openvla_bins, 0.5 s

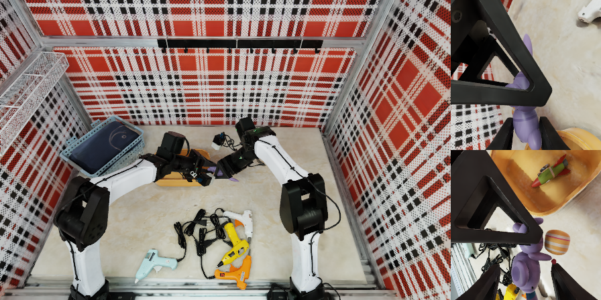R -13 83 895, -61 51 60, 56 -26 79, 55. L -52 67 915, 80 15 58, -36 89 26, 27. Camera 894, 1 -64 -77

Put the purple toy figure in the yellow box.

149 111 110 129 129 130 161 128 129 128 128 128 128 0
